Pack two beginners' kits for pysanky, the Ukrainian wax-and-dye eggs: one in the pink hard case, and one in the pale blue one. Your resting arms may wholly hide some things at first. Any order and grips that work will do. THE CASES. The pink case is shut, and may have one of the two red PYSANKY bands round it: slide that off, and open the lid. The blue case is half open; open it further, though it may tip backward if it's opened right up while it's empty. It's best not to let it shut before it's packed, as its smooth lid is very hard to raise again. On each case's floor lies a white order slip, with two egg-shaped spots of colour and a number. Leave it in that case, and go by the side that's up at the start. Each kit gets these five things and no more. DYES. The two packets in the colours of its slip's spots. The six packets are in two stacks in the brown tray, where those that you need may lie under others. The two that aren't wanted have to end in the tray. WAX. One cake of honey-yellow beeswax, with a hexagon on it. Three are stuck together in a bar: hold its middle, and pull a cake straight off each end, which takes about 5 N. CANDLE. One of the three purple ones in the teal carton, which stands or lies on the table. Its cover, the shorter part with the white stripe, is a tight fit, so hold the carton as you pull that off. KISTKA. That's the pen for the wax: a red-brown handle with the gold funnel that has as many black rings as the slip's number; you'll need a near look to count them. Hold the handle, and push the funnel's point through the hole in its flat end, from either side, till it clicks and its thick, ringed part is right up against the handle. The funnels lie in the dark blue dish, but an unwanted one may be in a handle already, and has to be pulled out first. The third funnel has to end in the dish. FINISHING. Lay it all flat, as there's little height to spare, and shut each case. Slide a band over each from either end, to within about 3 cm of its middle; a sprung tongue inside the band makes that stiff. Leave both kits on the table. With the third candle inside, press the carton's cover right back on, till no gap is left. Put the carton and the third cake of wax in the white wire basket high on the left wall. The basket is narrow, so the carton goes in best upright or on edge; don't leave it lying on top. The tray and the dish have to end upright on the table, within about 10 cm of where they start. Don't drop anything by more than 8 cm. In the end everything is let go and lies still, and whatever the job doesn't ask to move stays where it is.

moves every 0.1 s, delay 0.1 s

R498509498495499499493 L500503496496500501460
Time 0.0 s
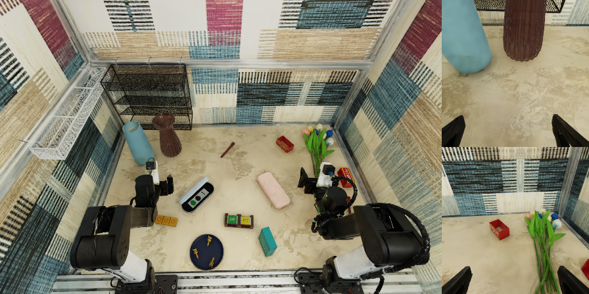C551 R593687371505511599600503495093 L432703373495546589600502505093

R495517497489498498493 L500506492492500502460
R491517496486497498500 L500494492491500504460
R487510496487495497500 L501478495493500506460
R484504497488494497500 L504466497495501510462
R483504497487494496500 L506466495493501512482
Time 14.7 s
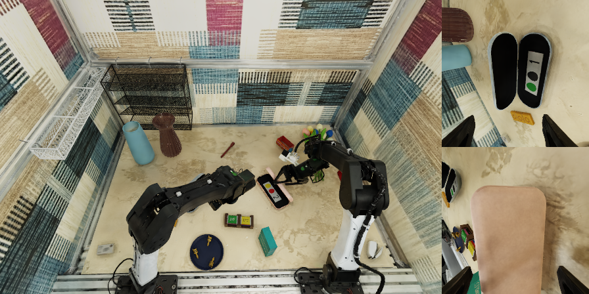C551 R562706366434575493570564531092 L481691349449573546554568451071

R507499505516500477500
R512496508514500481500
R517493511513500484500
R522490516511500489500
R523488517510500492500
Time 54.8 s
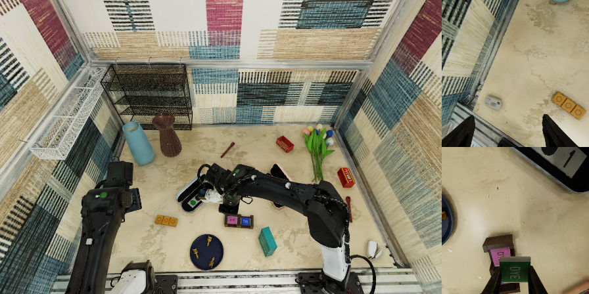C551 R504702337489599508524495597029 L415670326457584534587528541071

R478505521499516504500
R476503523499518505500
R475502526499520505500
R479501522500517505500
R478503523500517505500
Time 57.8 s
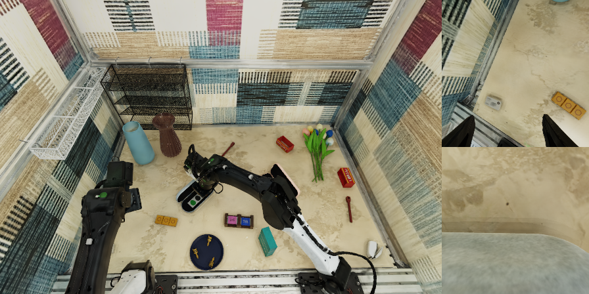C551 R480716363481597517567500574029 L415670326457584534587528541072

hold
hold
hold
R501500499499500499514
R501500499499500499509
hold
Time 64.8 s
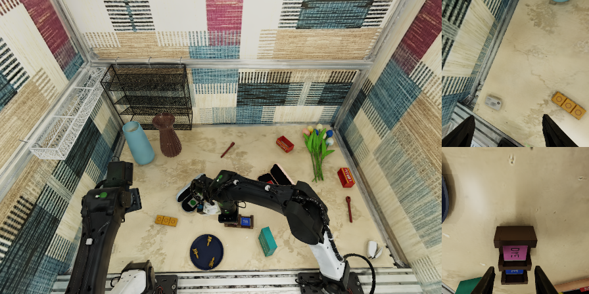C551 R509710330516599501508498600043 L415670326457584534587528541072

R502508501
R501506501499500498500
R501507501
R502508501499500497500
R503507501498500497500
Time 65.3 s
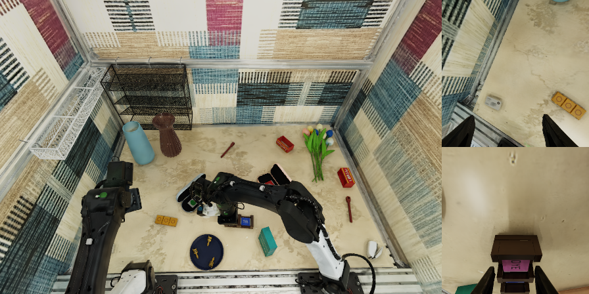C551 R509714330519598499508500600043 L415670326457584534587528541072

R503506501498500498500
R503503500
R503500499
R503500500
R503500500
R503500500
R503500500
R503500500
R503500499
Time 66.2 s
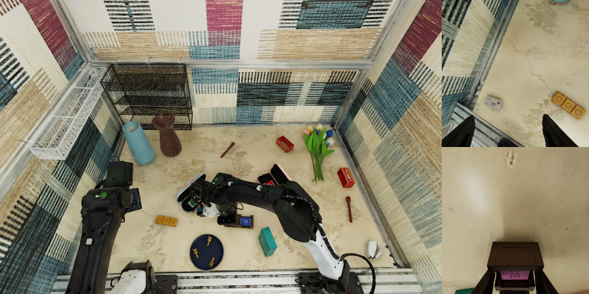C551 R509716330520598498508500600043 L415670326457584534587528541072

R503500499
R502500498
R502500499
R502500499
hold
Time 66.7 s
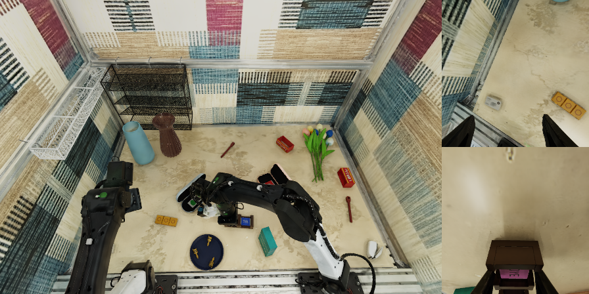C551 R510715330521598498508501600043 L415670326457584534587528541072

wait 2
R500500499500501499495
R500500499500501499495
R500500500500501500490
R499499501501501500490
R499499501501501501490
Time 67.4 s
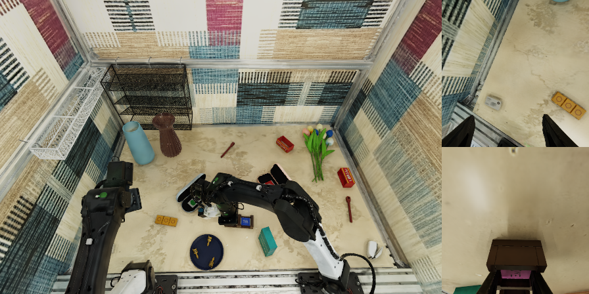C551 R511716330522598497508501600034 L415670326457584534587528541072

R498499501501500501490
R499499501501501501490
R499499501501500501495
R499499501501500501495
R499495501501500502495
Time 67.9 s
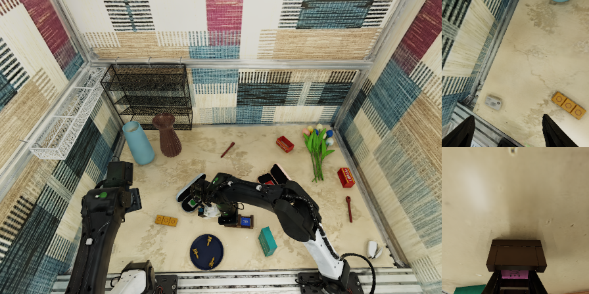C551 R511716330522598497508501600029 L415670326457584534587528541072

R498492501501500502505
R498486501502500504500
R498481501503500505500
R498472502505500507500
R497465502506499510500
R510466501505499508500
R520473499504499506500
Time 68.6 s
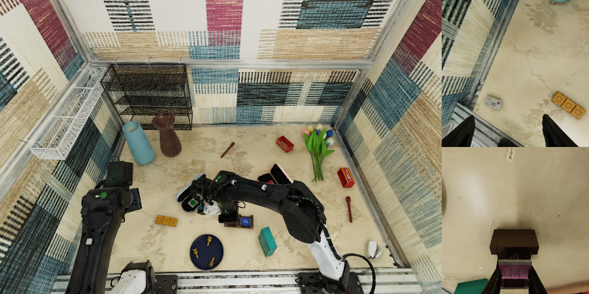C551 R510710330517599500508499600029 L415670326457584534587528541072

R520483498502499504500
R520491500501499502500
R516496501
R516498500
R512496499501498502500
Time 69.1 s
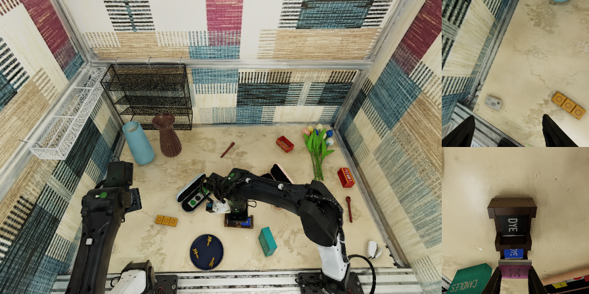C551 R518707330516599500510498599029 L415670326457584534587528541072

R507496500502498502500
R504497500502498502500
R505500499501498502500
R506500499501498502500
R504498500501498502500
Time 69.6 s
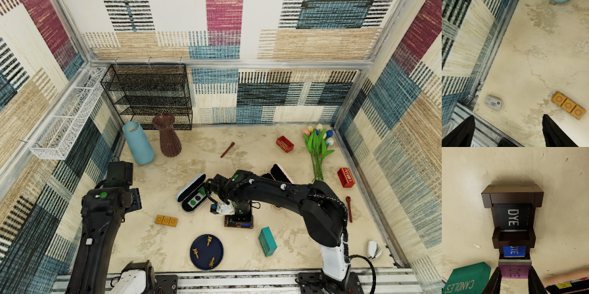C551 R522709329517599500511499599029 L415670326457584534587528541072

R502497500502497502500
R501498500501497502500
R501498499501498502500
R501496500501498502500
R501495499501498502500
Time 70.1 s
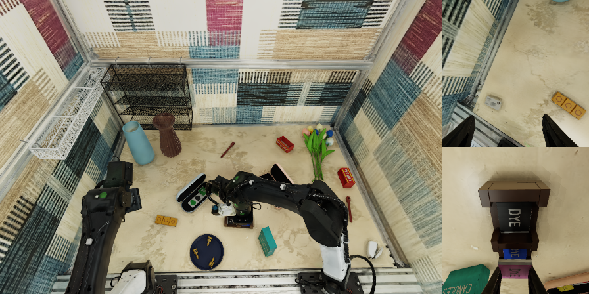C551 R523711329517599500510499599029 L415670326457584534587528541072

R501495499
R501495499
R501495499
R501495500
R500495500
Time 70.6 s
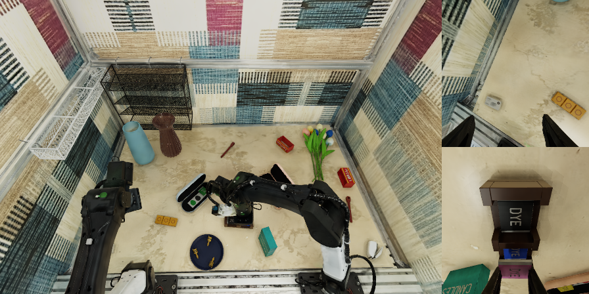C551 R523710329517599500509498600029 L415670326457584534587528541072

R500497500
R500500500
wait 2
R500503500
R500505501
R500507502499500498500
